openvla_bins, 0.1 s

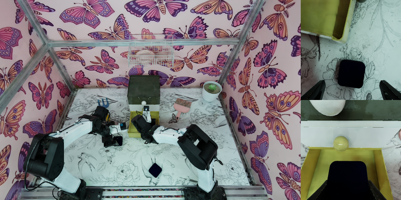R -25 124 946, -3 -25 97, 100 -1 2, 58. L -203 219 906, 41 50 76, 21 76 -61, 85. Camera 907, -1 -64 -77

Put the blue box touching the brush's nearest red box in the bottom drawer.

127 128 128 128 128 128 47 128 126 129 129 128 128 238
